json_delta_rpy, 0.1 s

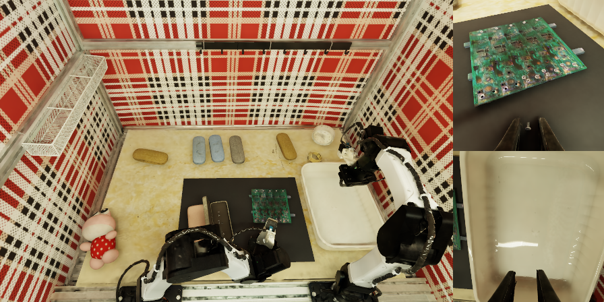R 314 -361 174, 16 2 -99, 9 -100 0, 20. L 195 -90 16, 80 -33 -49, -39 -92 -1, 19. Camera -128 80 895, 64 -3 -77, -2 -100 1

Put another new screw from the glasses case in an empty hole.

{"right": {"grip": 0.22}, "left": {"grip": 0.16}}
